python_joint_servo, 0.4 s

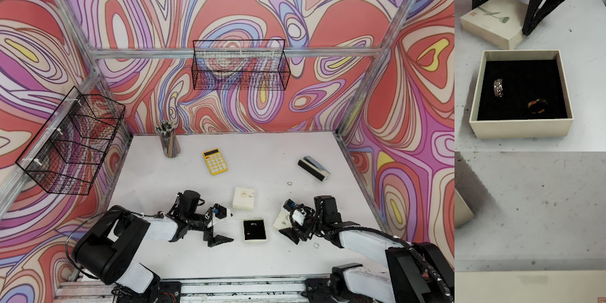R joints 9 70 15 0 -30 -36, 228 -184 22, 41 58 -71, 82 -58 0, 90. L joints -30 89 23 23 53 37, 196 42 66, 0 -91 -41, -100 0 1, 90. Camera -116 48 845, 66 0 -75, -2 -100 -1
right.servo_j([0.165, 1.215, 0.260, -0.004, -0.532, -0.625])
right.gripper.move(0.090)
left.servo_j([-0.517, 1.547, 0.403, 0.394, 0.929, 0.645])
left.gripper.move(0.090)

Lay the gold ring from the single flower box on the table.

right.servo_j([0.166, 1.075, 0.258, -0.009, -0.533, -0.623])
right.gripper.move(0.091)
left.servo_j([-0.517, 1.547, 0.403, 0.395, 0.929, 0.645])
left.gripper.move(0.010)
